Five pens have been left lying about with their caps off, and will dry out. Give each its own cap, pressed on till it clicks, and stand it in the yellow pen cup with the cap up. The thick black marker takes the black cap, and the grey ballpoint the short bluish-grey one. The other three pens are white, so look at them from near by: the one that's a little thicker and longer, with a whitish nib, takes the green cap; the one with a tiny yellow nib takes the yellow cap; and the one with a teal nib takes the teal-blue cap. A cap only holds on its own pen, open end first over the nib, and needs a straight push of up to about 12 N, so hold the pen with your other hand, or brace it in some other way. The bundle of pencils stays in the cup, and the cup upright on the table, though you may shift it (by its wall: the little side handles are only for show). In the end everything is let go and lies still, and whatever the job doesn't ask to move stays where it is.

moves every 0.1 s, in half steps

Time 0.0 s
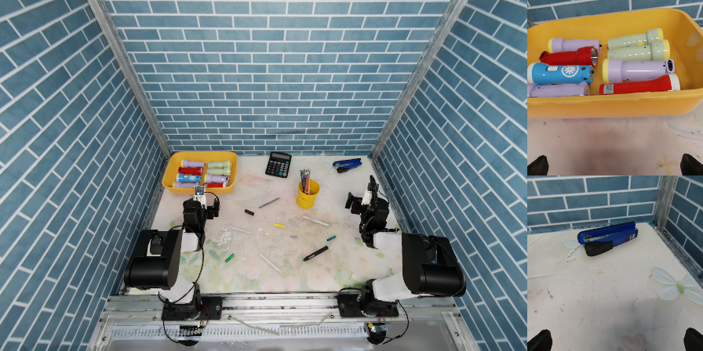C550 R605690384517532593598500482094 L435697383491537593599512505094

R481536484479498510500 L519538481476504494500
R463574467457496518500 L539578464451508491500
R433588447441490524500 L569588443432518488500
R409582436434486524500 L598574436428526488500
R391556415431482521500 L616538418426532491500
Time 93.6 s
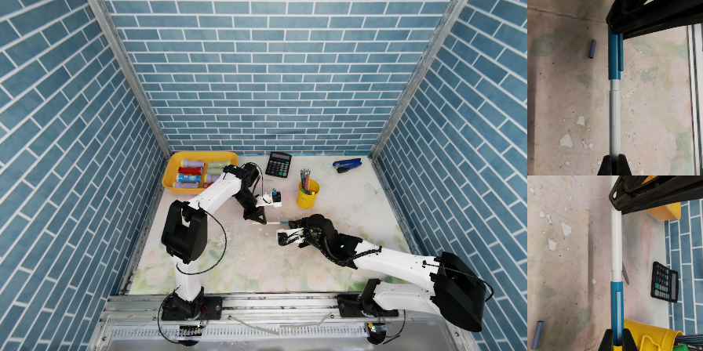C550 R523686349448556565499424564007 L500686348552581472501467406006

R387410458507454544494 L604442508512510446495
R394412461507458544494 L594444510510508449495
R396412462506458541494 L591444511512510450495
R396412462506458541494 L591444511513510448495
R397412463506458541494 L591444511513510448495
R397414463506458541494 L591444511513510448495
R396412462506458541494 L591444511513510448495
R454462488502484519494 L538474508505502478495
R514512512496510494494 L485504503499494506495
R511510510496510494494 L487504503499496506495
R507508508497508496494 L490502502500496504495
R505508507497506496494 L491502504
R505508507497506496494 L491502504
R505508507497506496494 L491502504
R505508507497506496494 L491502504
R506508505497506496494 L492502503
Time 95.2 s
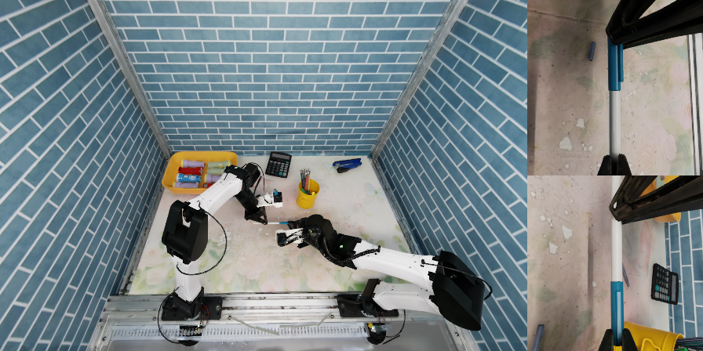C550 R522686348448556565499424564007 L501686348551581473501467405006

R506506505497506496494 L496502500
R507504504497504496494 L496500498
R505504503 L496500498
R506504501 L495500497
R506504501 L497500496
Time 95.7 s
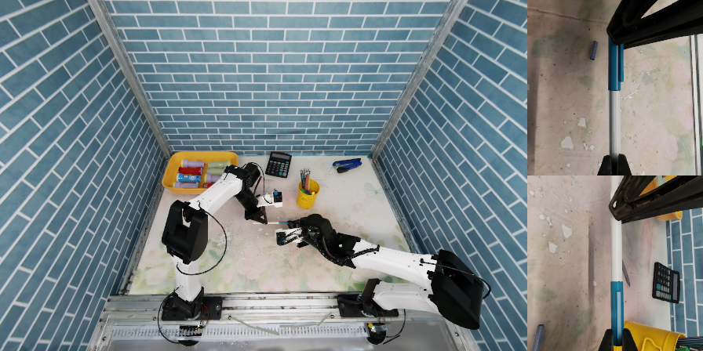C550 R522687349449556565499424565007 L501687349551582473502468405006

R506504501 L497500496
R504504500 L496500498
R503504499 L497500496
R504504500 L497500496
R504504500 L496500498
R503502499 L496500498
L496500498
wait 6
L497498501500500500527
L498498499499500502527
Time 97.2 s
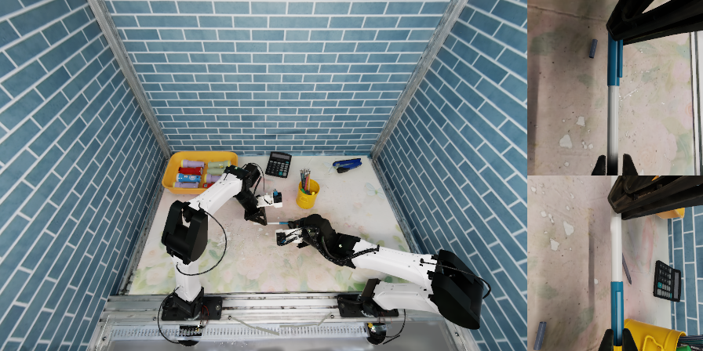C550 R524688349451558565498425566007 L500687348550582473503467406022

L500498500500500500519
R487490498501496507494 L506498501
R483488498502494510494 L510496503
R483488498502494510494 L510496503
R485488499502494510494 L490482493498508495500
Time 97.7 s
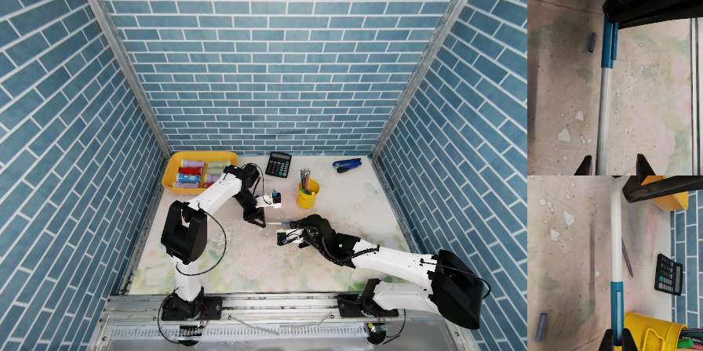C550 R524688349453559566498425566007 L499687348549583473503467406032

R487490498501496507494 L471466483497516496500
R492494498500496504494 L440460507504512500500
R495498497 L420456538514504503500
R516502508506502488494 L420488587526482507500
R537506519513508471494 L429520621532466512500
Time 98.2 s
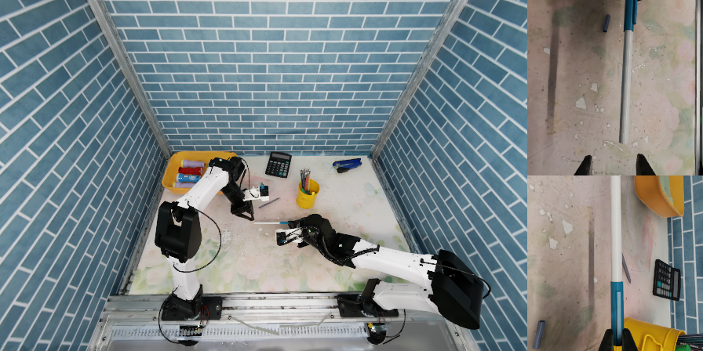C550 R523687349451557566498424565007 L486682355549585479508472404032

R557496534521512455494 L475552640537458515509
R570484547526514441494 L515572651541454516509
R586452564534518430494 L553588651538450513505
R596426576538522421494 L575600651537446508500
R613406574537526411494 L585596633531448500500
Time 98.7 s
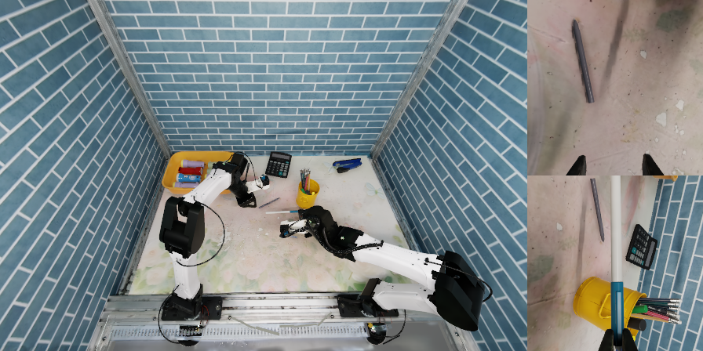C550 R535679360475555580479417551007 L490694377543590510535494407040

R625398568533530405494 L585584620531450496500
R635392553525534398494 L572564584522464493500
R641388541518538395494 L561552552514478491500
R638386525511538400494 L538536531508488493500
R634386515505540406494 L522528523506492496500
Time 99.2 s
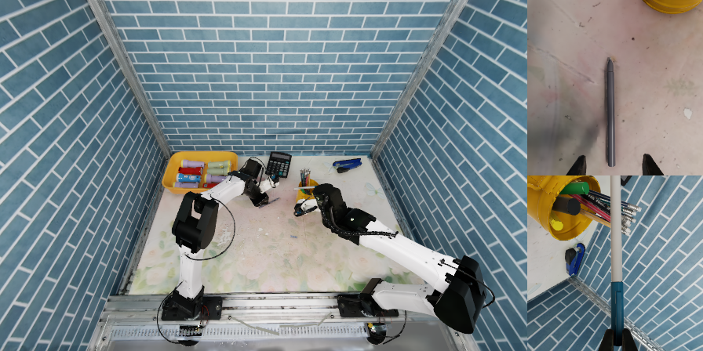C550 R554658371513542590452423543007 L501703386543587524549500413040

R612408510496538419494 L512524520504494500500
R592428509493534431494 L510524516
R559470517485526445494 L510524512
R536504523479520453494 L510524512
R513534527475512460494 L509522509
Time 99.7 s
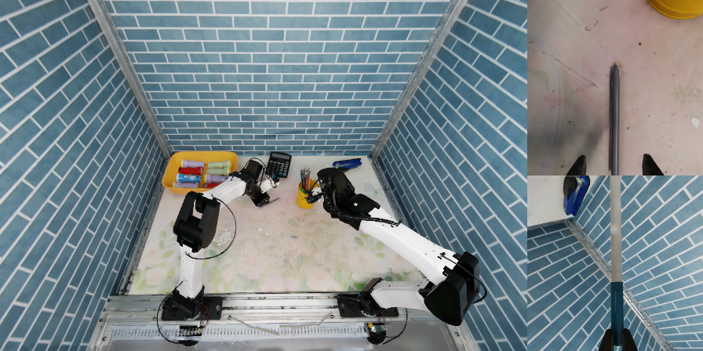C550 R567646377542533585438443553007 L502705387542587526551501414040

R502548528475508465494 L506516505
R493546523482504477494 L502504505
R484538523488502489494
R490516515495502493494
R495502509
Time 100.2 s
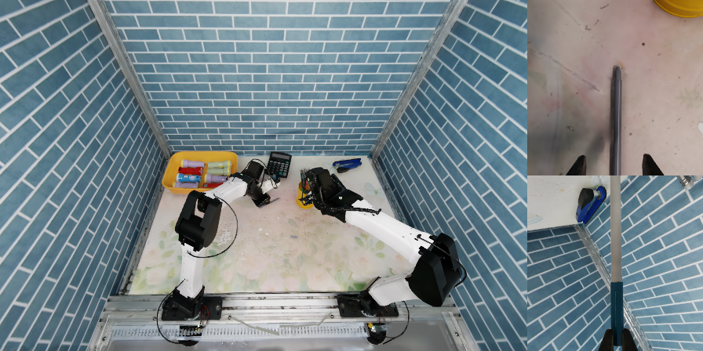C550 R565656382545537581433454558007 L502706388542587527551502414040

R499494502
R502494501
R502496501
R503496499498502495494
R503496499
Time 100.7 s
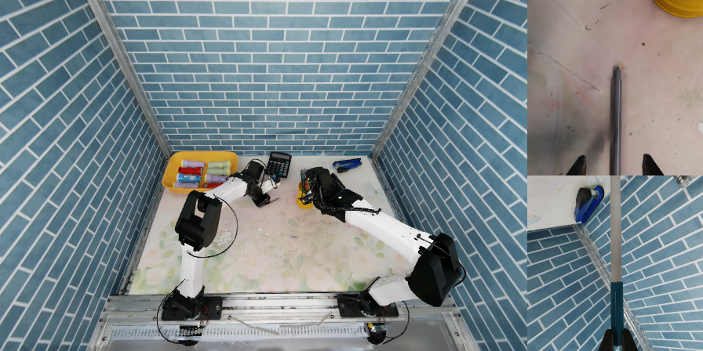C550 R564655382545537581434453558007 L502706388542587527551502414040

R503498499496502494494
R505502498496502494494
R505504498496502495494
R505502496
R504502497
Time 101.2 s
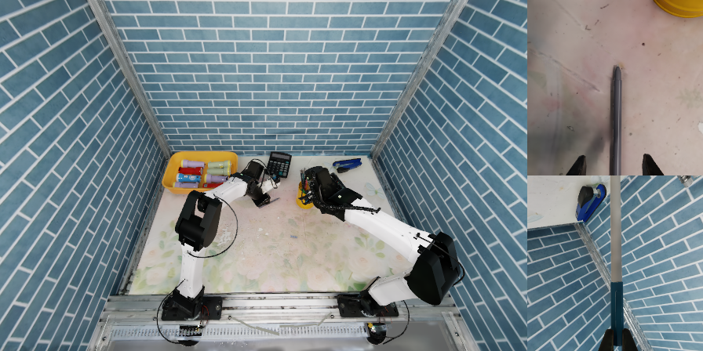C550 R565655382546537581433455559007 L502706388542587527551502414040

hold
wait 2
R495502504
R494504508498500499494
R489516517496500495494
R486528522494500495494
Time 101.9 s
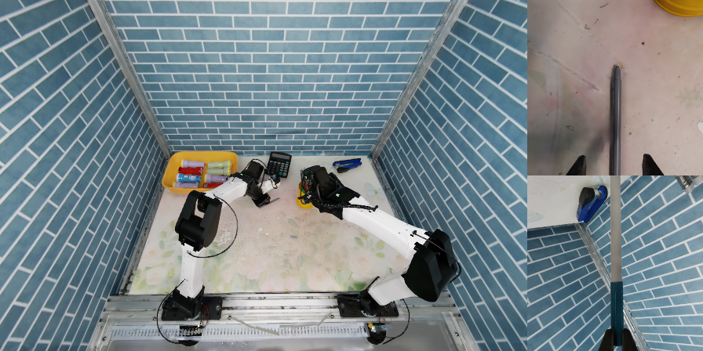C550 R564656383547538580433456560007 L502707388542587527551502414040

R483548529488500492494
R479560536487500491494
R475572544483502489494
R475580548482502486494
R478582543484502487494
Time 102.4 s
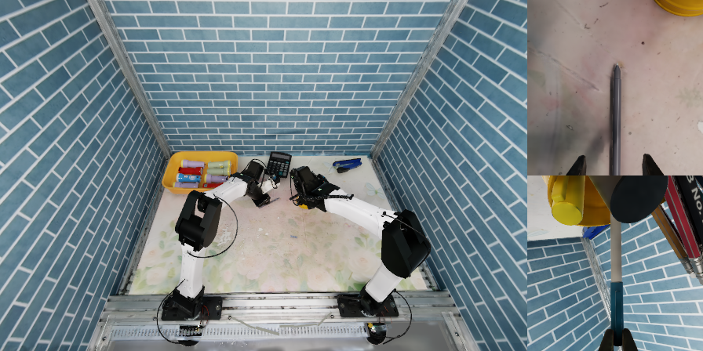C550 R559671391551543575430471565007 L502707388542587527551502414040

R483580534483502489494
R486560522488500492494
R487542516492500494494
R495522506
R495510504
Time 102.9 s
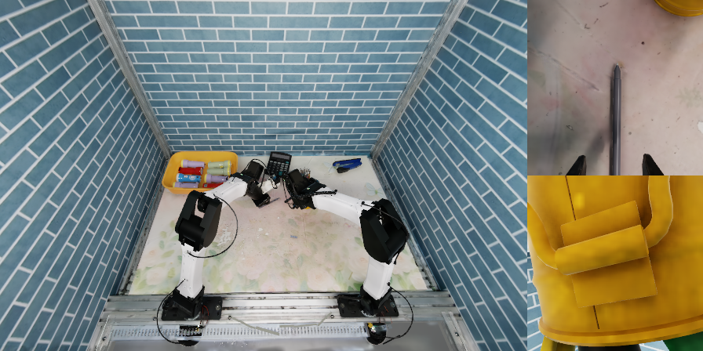C550 R556682395553546571428480567007 L502707388542587527551502414040

hold
hold
hold
R502504501
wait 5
R500500500500500500515
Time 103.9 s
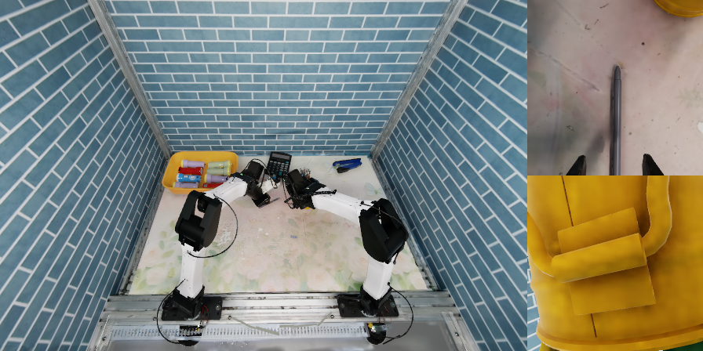C550 R556682395554546571428480567008 L502706388542587527551502414040

R500500500500500500515
R500500500500500500512
hold
hold
hold
R504498488498504499500
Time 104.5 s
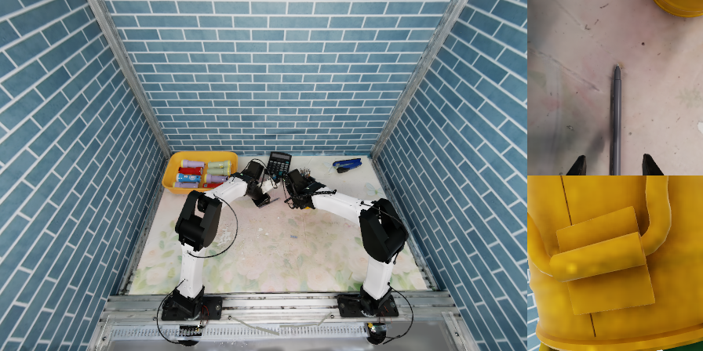C550 R556682395554546571428480567021 L502706388542587527551502414040

R509494478499508497500
R499498463494506504500
R483502453488502510500
R463504432483498529500
R452506415476496546500
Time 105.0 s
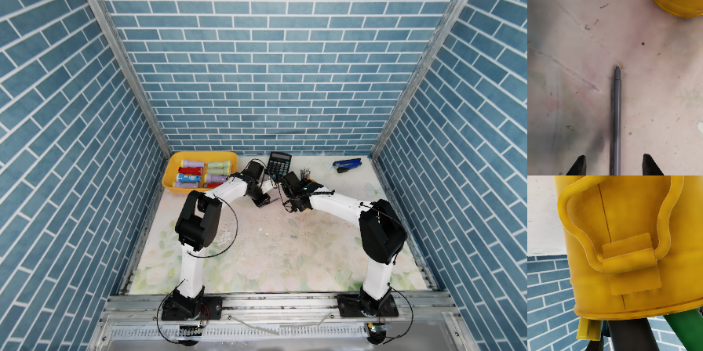C550 R555683390554549568430481569021 L502706388542587527551502414040

R467502389469504574500
R483492370465512594500
R493492346461520615520
R495502326455524627520
R463516348454524638510
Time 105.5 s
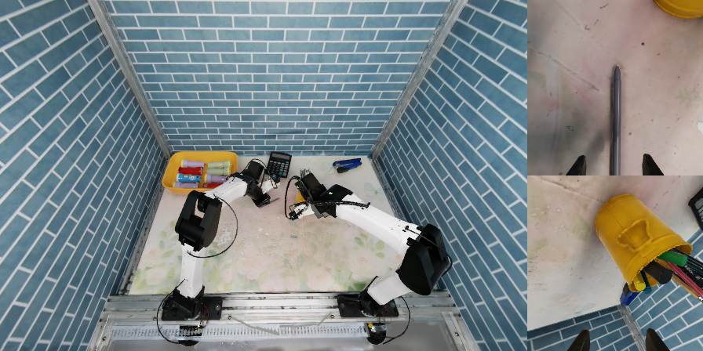C550 R552678366516581556456455578040 L502706388542587527551502414040

R426518381457520646500
R392546418449518643500
R373564442442512639500
R382584458436512625500
R398592466435510613500
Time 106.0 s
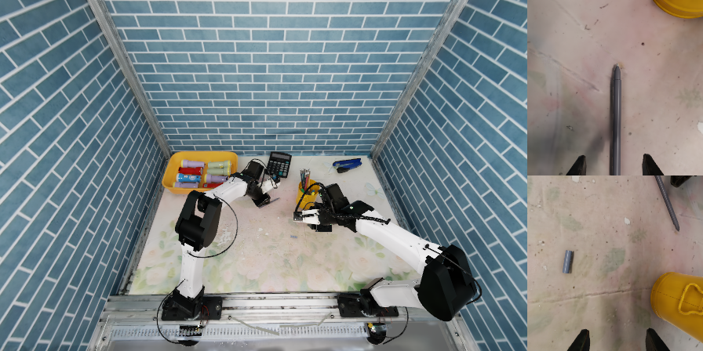C550 R541693354459586531504467594040 L502706388542587527551502414040

R424584468442510592500
R445568467452508576500
R453540474468504558500 L516518508504504497500
R457526478480500544500 L530536515507506495500
R461520484489498530500 L530554515505506496500
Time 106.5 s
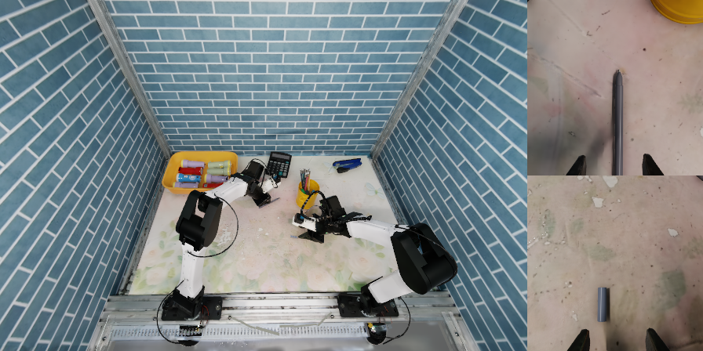C550 R536710350436575515519496598040 L504707389543586528551503414040

R464522486494496521500 L528570507
R472526485494496515500 L518564500497502501500
R476528481494496512500 L512552499
R483526476494494508500 L503542495
R491522473493494505500 L496536491495500504500
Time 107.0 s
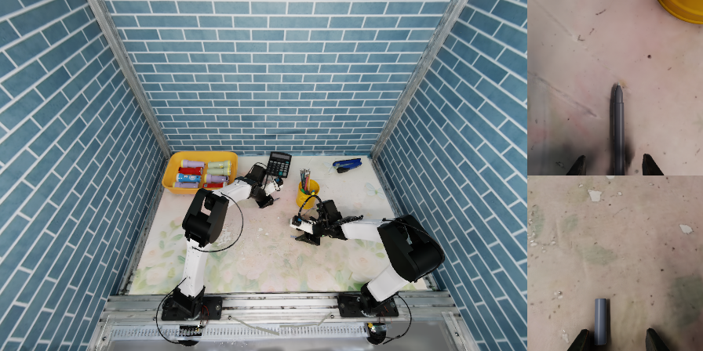C550 R534716351434573515519497598040 L507714391545585528549503413040

R492514476494494504500 L495534488494500504500
R496512473492494503500 L493534487493500505500
R497514471490494502500 L493534487493500505500
R498514470490496502500 L493534487493500505500
R498514470490496502500 L493534487493500505500
R498514470490496502500 L493534487493500505500
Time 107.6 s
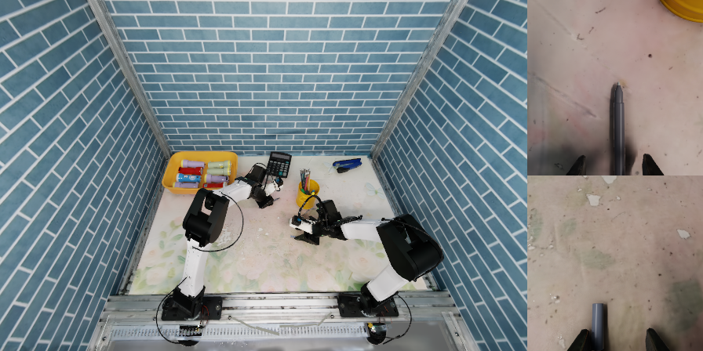C550 R533716351433572516519496598040 L507715391544585528549503413040

R499514470490496502500 L495530488494500504500
R500514473488496501500 L494520490
R500514473489496499500 L496510494
R500514473489496499500 L496510494
R501512476489498499500 L496508494
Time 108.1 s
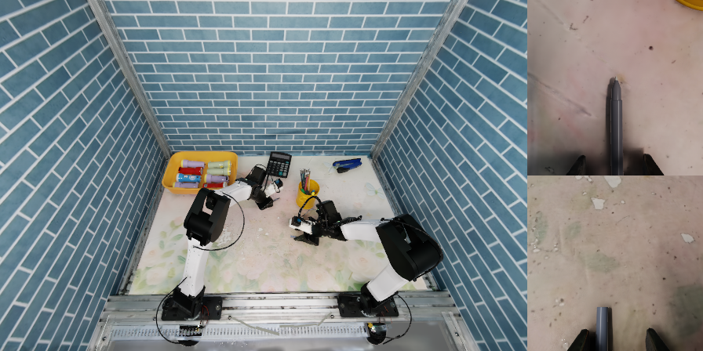C550 R533716350432572515518496598040 L507717390544586526549502413040

R504512479491498500500 L496508494
R506512480492498498500 L495510493
R505512482492500498500 L495508493
R506510485493500496500 L495508493
R507510486493500496500 L495510493
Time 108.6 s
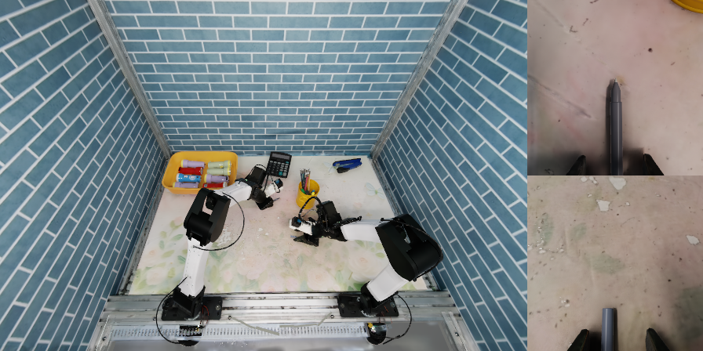C550 R532716350431571514517497599040 L507717390545585527549502413040

R507510486493500496500 L495508493
R506510488493500496460 L495508493498500504460
R506510488493500496460 L495508493498500504460
R509508500498504495483 L492508494497498505483
R512506508501506494494 L493508492495500504495
